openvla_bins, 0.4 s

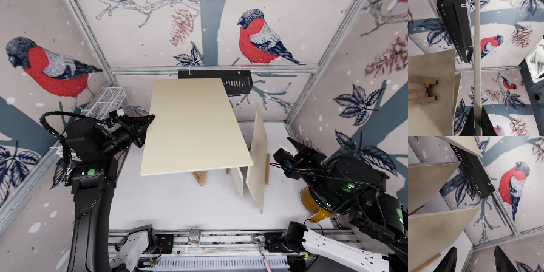R 258 32 460, -25 -62 74, 49 -74 -45, 45. L -177 -57 491, 62 -59 52, 6 -63 -78, 8. Camera 797, -1 -64 -77

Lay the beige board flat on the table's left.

108 130 91 139 130 104 120 127 128 127 128 127 128 0
